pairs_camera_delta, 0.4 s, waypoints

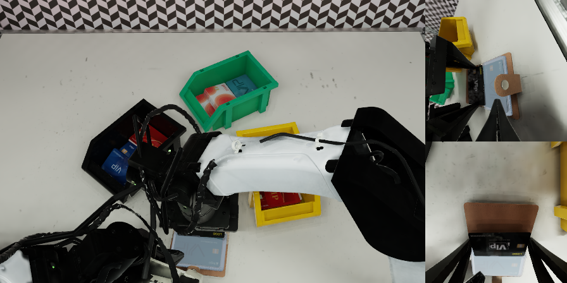R -20 140 748, 4 39 92, 100 4 -6, 85. L -63 197 709, 65 2 76, -16 98 10, 0. Camera 715, 0 -58 -81

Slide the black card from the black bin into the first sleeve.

R: position x=-1 y=+7 z=-2 rotation rx=-3.1 ry=+0.0 rz=+1.6 grip=-6 | L: position x=-3 y=+3 z=+2 rotation rx=-0.6 ry=-1.1 rz=+0.9
